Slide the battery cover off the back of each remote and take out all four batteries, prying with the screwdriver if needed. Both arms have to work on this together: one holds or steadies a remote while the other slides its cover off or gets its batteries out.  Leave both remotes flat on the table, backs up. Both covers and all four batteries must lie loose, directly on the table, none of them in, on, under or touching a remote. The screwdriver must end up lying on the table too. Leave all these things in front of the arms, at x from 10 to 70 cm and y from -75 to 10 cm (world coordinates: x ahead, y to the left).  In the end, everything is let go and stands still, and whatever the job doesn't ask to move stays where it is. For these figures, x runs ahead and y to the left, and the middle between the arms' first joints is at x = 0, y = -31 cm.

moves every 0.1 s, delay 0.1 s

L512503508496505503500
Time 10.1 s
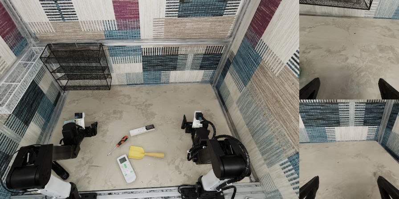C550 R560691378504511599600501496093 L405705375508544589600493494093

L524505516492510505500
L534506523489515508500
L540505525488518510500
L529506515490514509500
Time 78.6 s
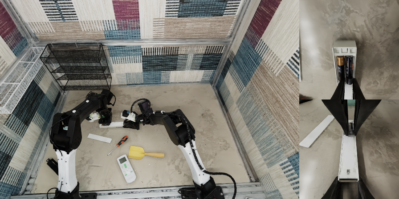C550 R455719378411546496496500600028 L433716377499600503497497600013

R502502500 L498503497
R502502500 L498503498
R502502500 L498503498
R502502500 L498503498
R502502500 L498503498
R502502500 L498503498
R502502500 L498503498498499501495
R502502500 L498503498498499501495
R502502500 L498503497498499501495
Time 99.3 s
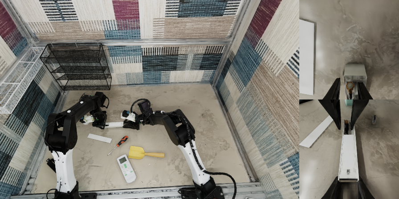C550 R455719378411546496495500600028 L424718372499600498499502600028

R503502502 L494486504504497501500
R503502501 L494486504504497501500
R502502501 L494486504504497501500
R502502502 L494486504504498501500
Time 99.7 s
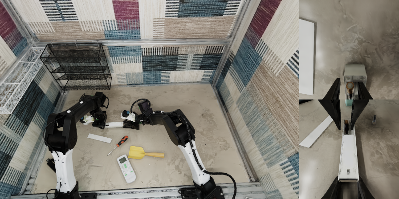C550 R455719378411546496495500600028 L424718372499600498499502600028

R503502502 L494487504503498501500
R503502501 L494488503503499501500
R502502501 L496491502
R503502502 L498494501
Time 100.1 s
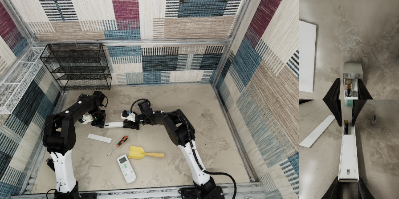C550 R455719378411546496495500600028 L423716373499600501496499600028

R503502501 L502498499
R502502501 L506499499
R503502501 L506499499
R503502502 L505499499
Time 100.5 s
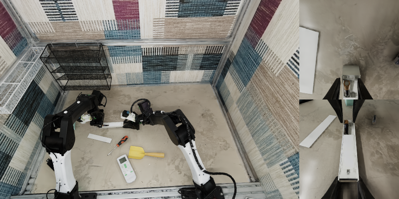C550 R455719378411546496495500600028 L421715373497600502495498600028

R503502501 L504499500
R502502501 L504499501
R503502501 L504499501
R503502501 L504499501
R503502501 L503499501
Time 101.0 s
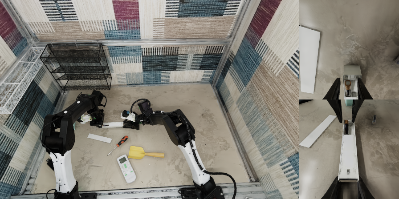C550 R455719378411546496495500600028 L421715373497600501495499600028

R503502501 L502500501
R503502501
R503502501
R503502501
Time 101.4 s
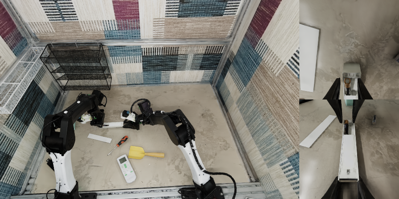C550 R455719378411546496495500600028 L422715373498600502496498600028

R502502501
R503502501 L502501501500500500495
R503502501 L504501501500500500495
R503502501 L503504501500500500492
R502502501 L502508499500500500492
R503502501 L500508499499499500492
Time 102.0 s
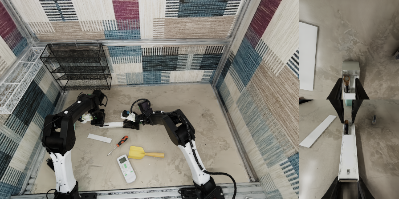C550 R455719378411546496495500600028 L423715374498600502497498600019

R503502502 L500508499
R503502501 L499508499499499500493
R502502501 L499508500500499500494
R502502502 L499508501500499501495
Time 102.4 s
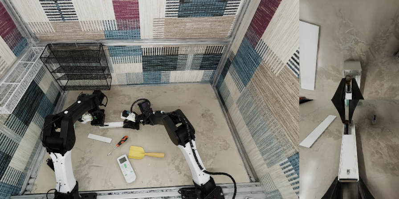C550 R455719378411546496495500600028 L423715373499600501497499600010

R503502501 L499508502501499501495
R503502501 L499508502501499501495
R503502501 L499508502501499501495
R503502501 L498504501500499501506
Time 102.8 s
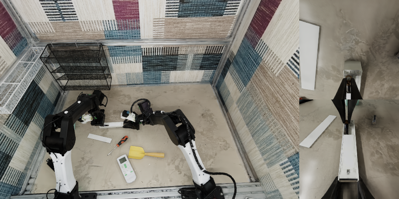C550 R455719378411546496495500600028 L423715373499600501497499600008

R503502501 L497500501
R503502501 L496492501
R503502501 L495485502
R502502501 L495478502
R502502501 L496472502
